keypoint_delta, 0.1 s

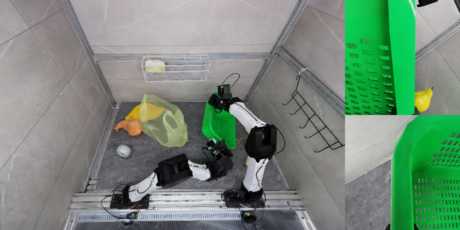R 266 681 680, -15 67 72, 84 47 -26, 16. L 291 740 405, 27 3 96, 64 -75 -15, 13. Camera 883, 0 77 64, 100 0 0

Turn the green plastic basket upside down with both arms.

R525473489464461510447470518 L501489501490512502500485500
